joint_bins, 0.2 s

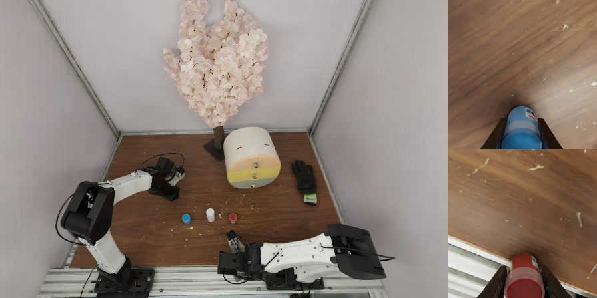R joints 86 70 31 -44 13 60, 48 -120 24, 23 10 -97, 43 -90 1, 34. L joints -20 102 61 -34 3 11, 334 177 24, 21 -13 -97, -51 -86 1, 33. Camera -121 -76 890, 64 2 -77, -1 -100 -3

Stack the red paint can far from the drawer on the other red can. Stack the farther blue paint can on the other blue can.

128 128 128 128 128 128 71 128 129 128 128 128 128 69
